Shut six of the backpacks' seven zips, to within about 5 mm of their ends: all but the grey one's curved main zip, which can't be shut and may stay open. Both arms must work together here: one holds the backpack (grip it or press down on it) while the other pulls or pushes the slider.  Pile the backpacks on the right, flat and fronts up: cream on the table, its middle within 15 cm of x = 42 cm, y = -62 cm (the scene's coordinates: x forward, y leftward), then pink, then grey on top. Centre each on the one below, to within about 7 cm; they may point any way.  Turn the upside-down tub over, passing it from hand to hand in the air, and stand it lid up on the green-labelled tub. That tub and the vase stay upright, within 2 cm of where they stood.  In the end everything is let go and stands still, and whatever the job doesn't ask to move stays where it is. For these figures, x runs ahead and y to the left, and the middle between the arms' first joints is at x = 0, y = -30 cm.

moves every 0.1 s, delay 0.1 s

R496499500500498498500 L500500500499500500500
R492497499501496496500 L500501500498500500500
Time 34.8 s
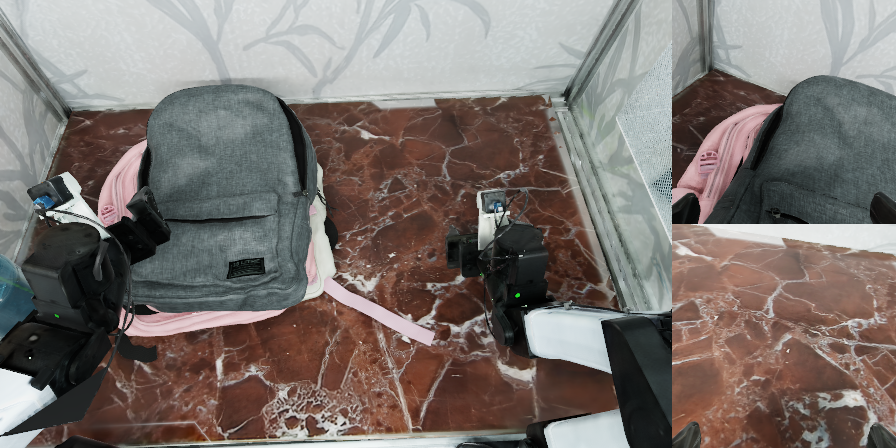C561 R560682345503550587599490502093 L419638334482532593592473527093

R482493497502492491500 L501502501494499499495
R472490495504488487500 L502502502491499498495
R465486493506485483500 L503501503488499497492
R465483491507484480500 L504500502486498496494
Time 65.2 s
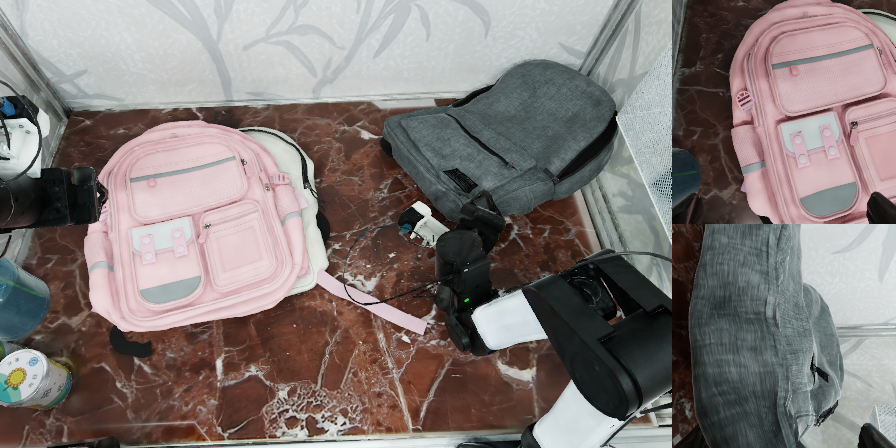C561 R558673349536524590525404516088 L409628332498584554600498507089

R494554457462497498500
R493556446466499495500
R497553451470499493500
R501551449474500491500
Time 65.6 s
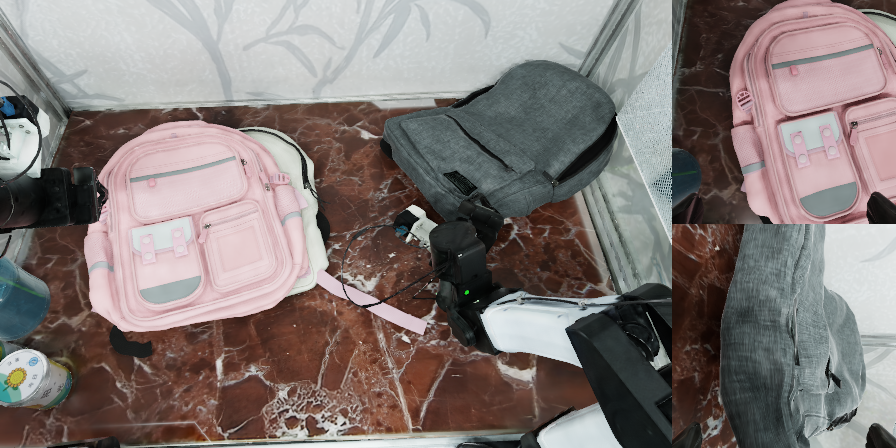C561 R552674344529536589530409528092 L409628332498584554600498507089

R510549455475502489500
R509547453476502488500
R509545454477502487500
R510544453478503487500
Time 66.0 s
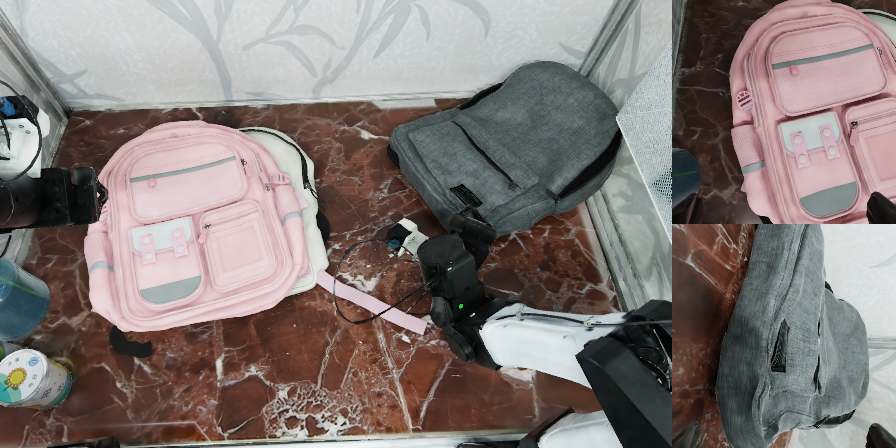C561 R550675339528538588531410529092 L409628332498584554600498507089

R513544455478503486500
R516543460478503485500
R518542462478503485500
R518541463479502484500
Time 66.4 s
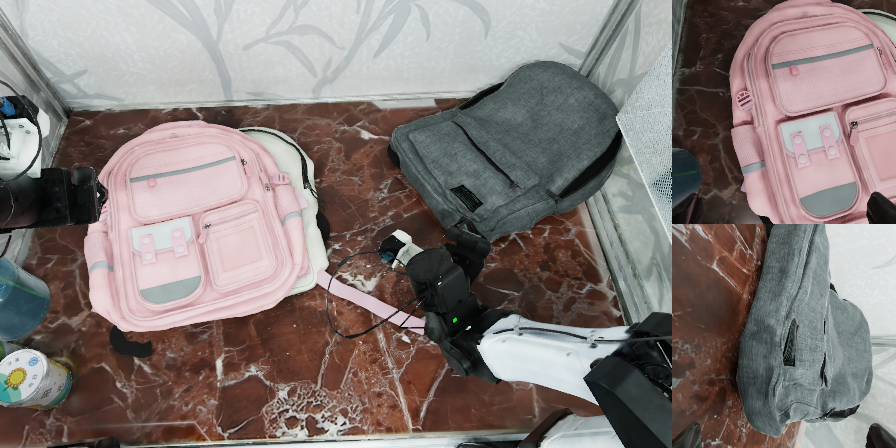C561 R548676335528538588533410529092 L409628332498584554600498507089

R517540462479502484500
R517540462479502484500
R517539463479502484500
R520539466479502483500
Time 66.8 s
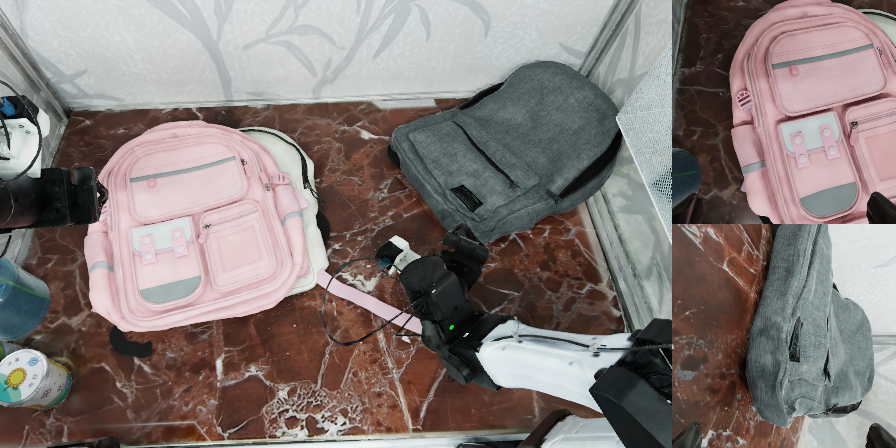C561 R546676332528539588533410529092 L409628332498584554600498507089

R522539468479502483500
R523539470479502483500
R522538470479501483500
R521538471480501483500
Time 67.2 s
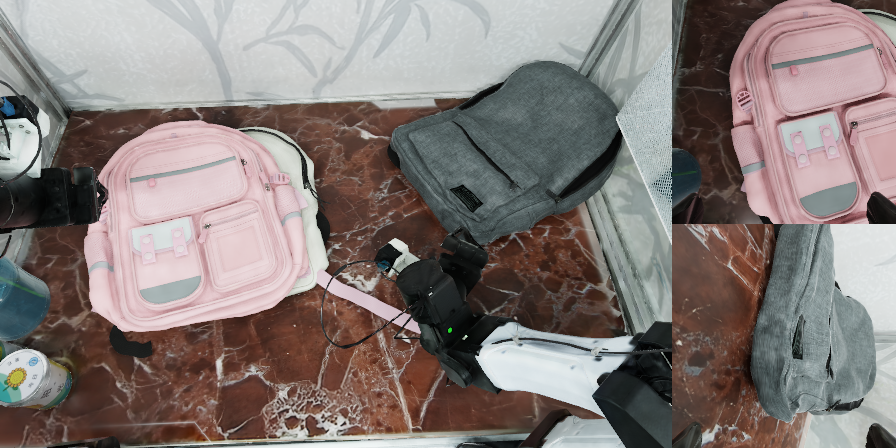C561 R546676331528539587534411529092 L409628332498584554600498507089

R521537471480501483500
R520536473480501483500
R518531477482501484500
R516527480484500486500
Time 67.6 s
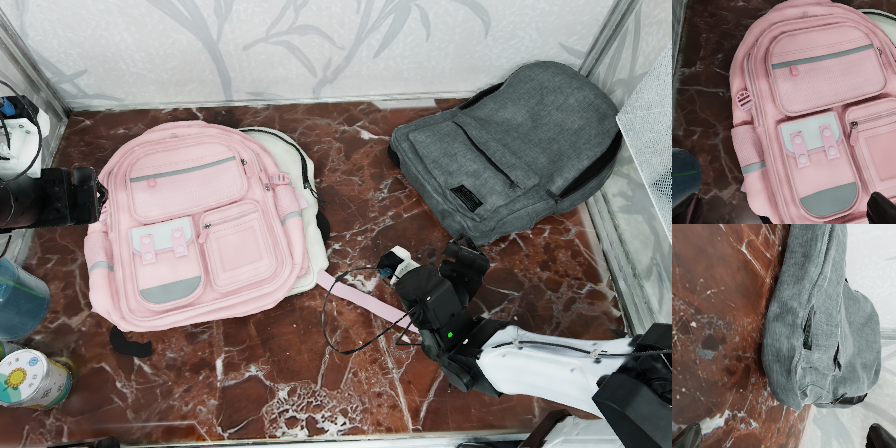C561 R548679328531542585530411533092 L409628332498584554600498507089

R514523483485500488500
R512519485487500490500
R510515488489500491500
R508512491491500493500
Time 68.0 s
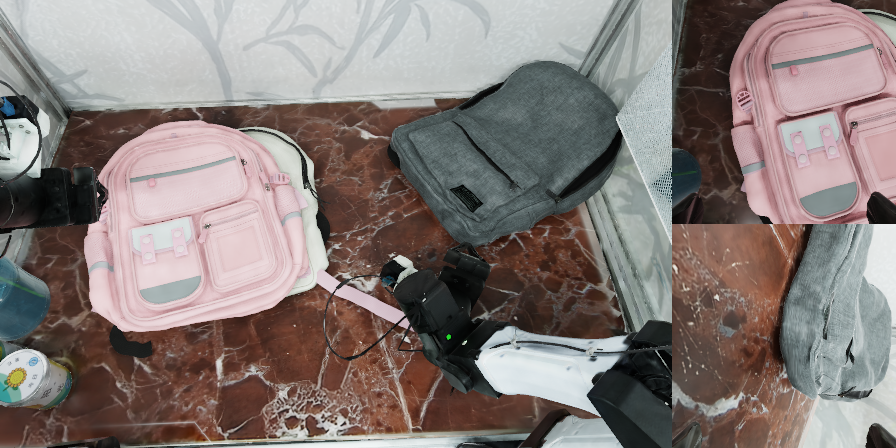C561 R550683326534546582525411539092 L409628332498584554600498507089

R506508493494500495500
R504505495496500496500
R502503498497500498500
hold
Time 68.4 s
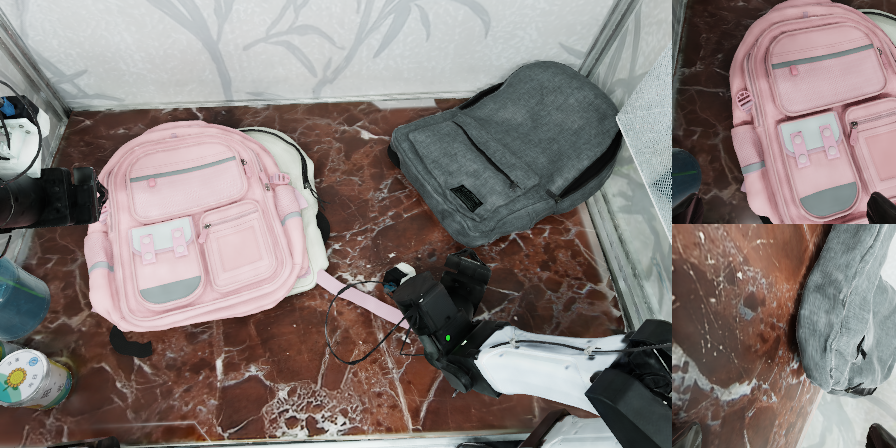C561 R552685324536549580521413544092 L409628332498584554600498507089

hold
R499498502
R498498502
R498498502
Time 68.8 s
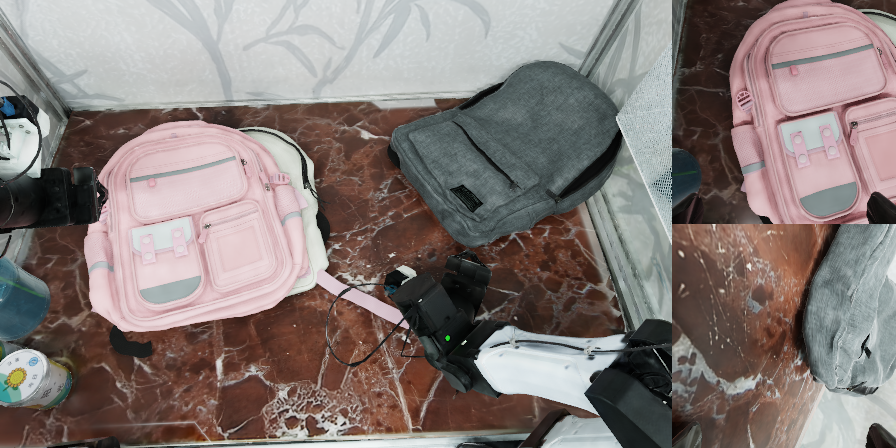C561 R552685324537549579520413545092 L409628332498584554600498507089

R499498502
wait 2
R494500501500497501500
R489500502500494502500
R476500503499488504500
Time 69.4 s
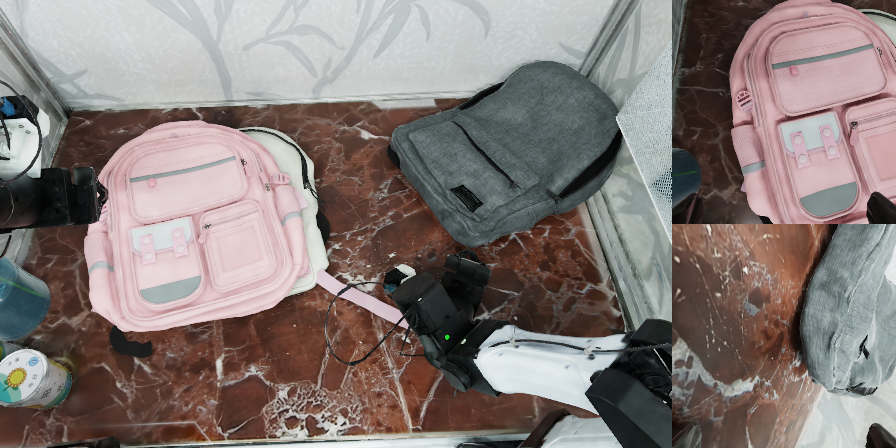C561 R551685324536549579521413545092 L409628332498584554600498507089

R463500503499481505500
R452499502499476506500
R447497501499473506500
R447495498501471506500
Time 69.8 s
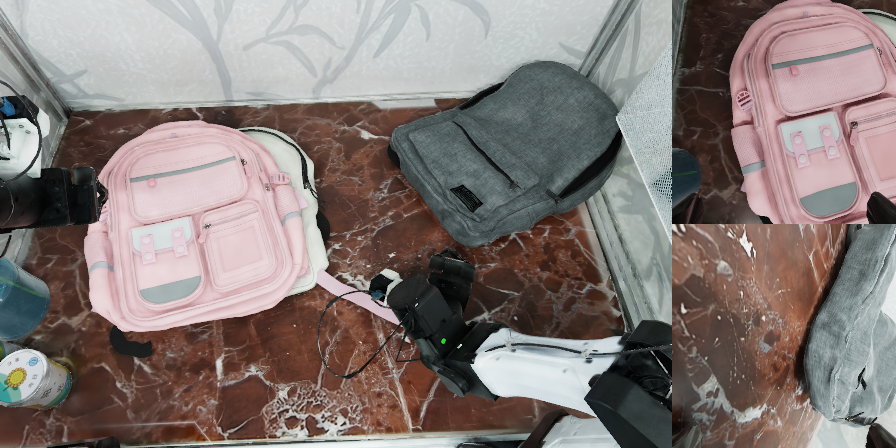C561 R541685325518552584517415549092 L409628332498584554600498507089

R446494495502471506500
R447494494504470505500
R448496491504470504500
R450498491505470504500
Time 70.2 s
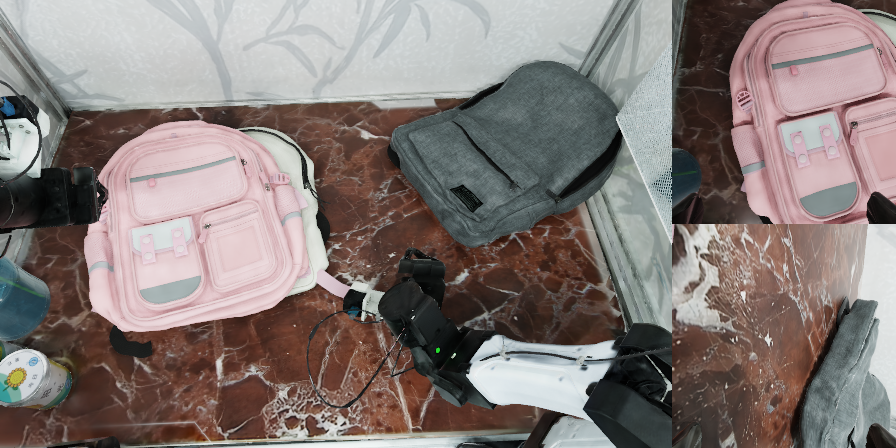C561 R527683324493550586509414551092 L409628332498584554600498507089

R450499490505470504500
R450500490507469504495
R449499490508469504495
R449499490509469505495
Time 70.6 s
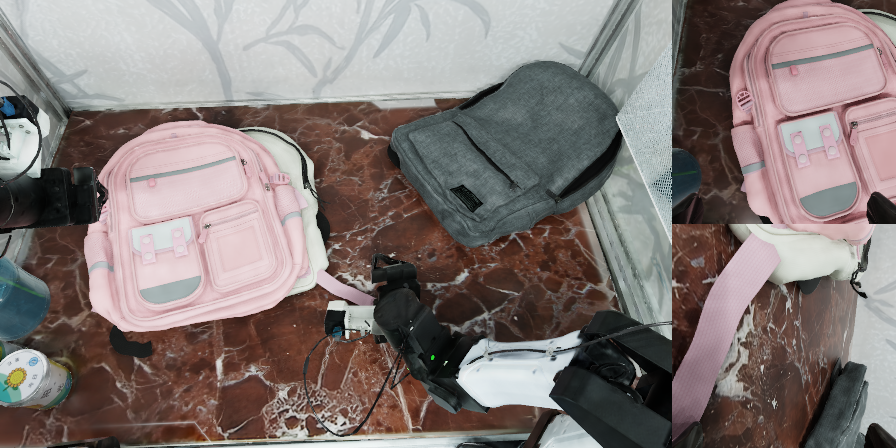C561 R514685323470548583498413549088 L409628332498584554600498507089

R448496489510469506500
R451492487513469507500
R453489484515469507500
R465490485512476505500
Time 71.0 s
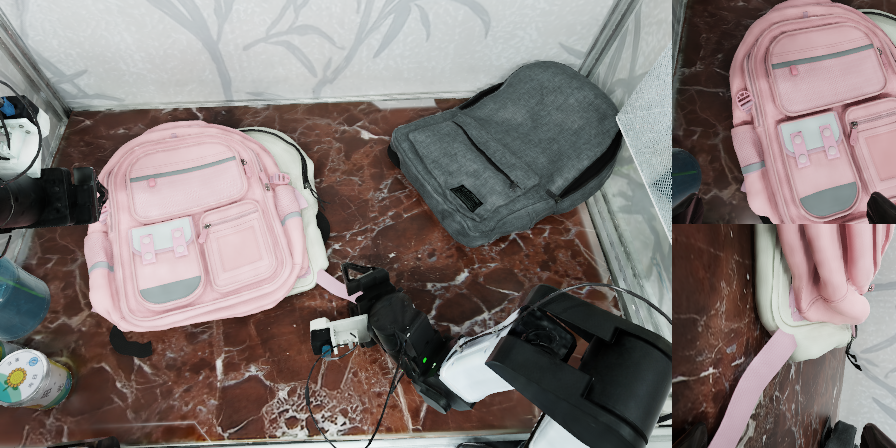C561 R502687322448540576491409541086 L409628332498584554600498507089

R470490482512477504495
R473491480511478504495
R476491481511480504500
R479490481511482504500
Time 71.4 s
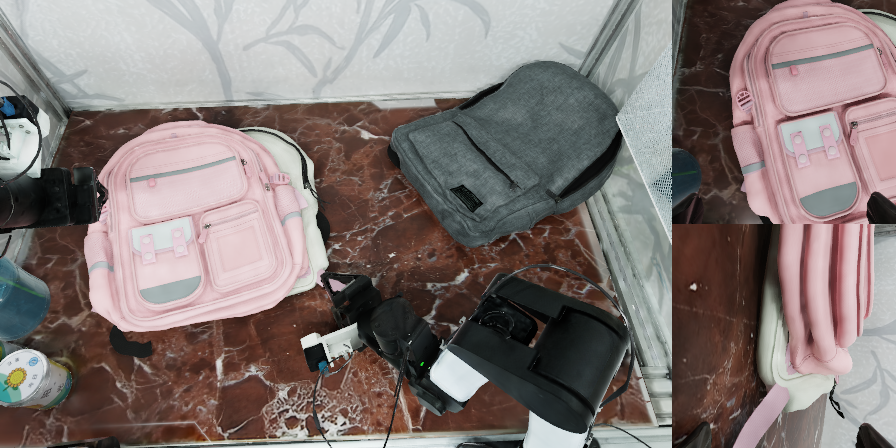C561 R495687318434533568486406532081 L409628332498584554600498507089

R482488482511484504500
R485489483511486503500
R487491484510487503500
R489492485509488503500
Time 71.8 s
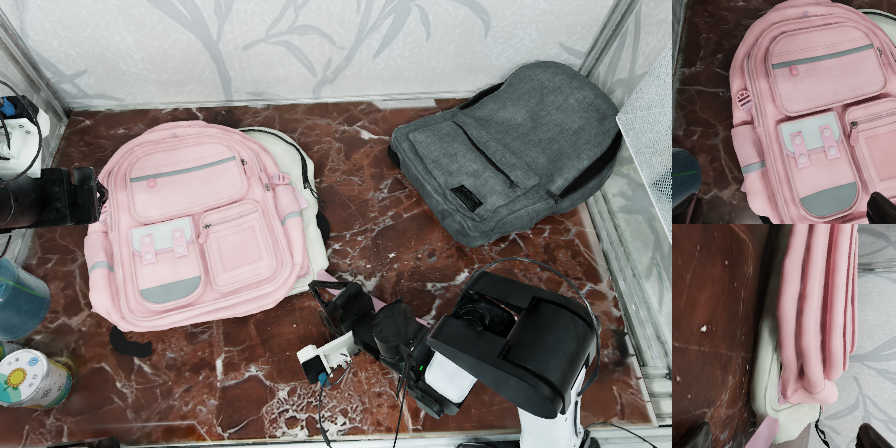C561 R491686316426526562486404524081 L409628332498584554600498507089

R490493485508488502500
R491492484508488502500
R493493487507491502500
R495495489505493502500
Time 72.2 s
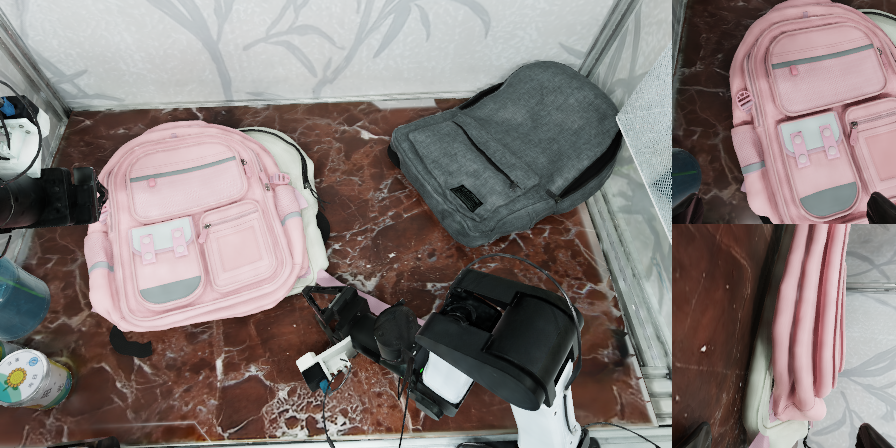C561 R489685314421521558486403518081 L409628332498584554600498507089

R497497490504495501500
R498496491503495501500
R498497491503495500500
R499498492502496500500
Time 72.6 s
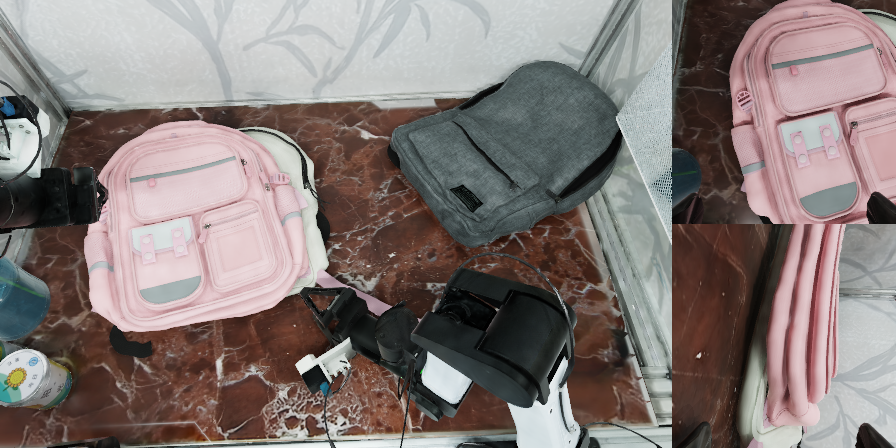C561 R488684314420520556487402516081 L409628332498584554600498507089

R500499493502497500500
R500500494
R500501497
hold
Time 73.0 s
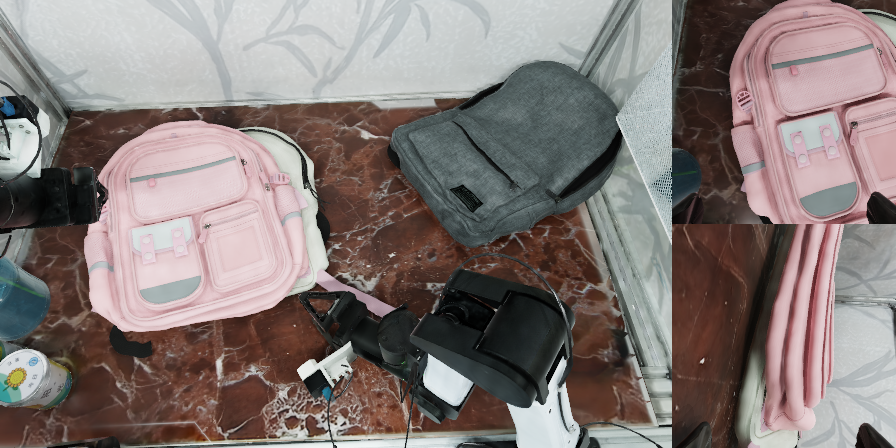C561 R488684312418519554487402514081 L409628332498584554600498507089

hold
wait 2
R497500501500502500500
R493500501500505500500
R483500501501511501500
